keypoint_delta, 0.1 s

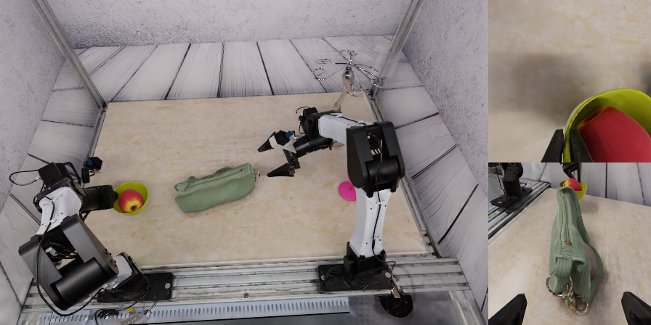R 55 754 517, -91 35 -22, -27 -10 96, 85. L -415 792 420, 15 84 53, 98 -18 0, 4. Camera 892, -2 83 56, 100 2 0

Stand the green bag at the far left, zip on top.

R480519496498491493495488502 L500500500496501500504499500
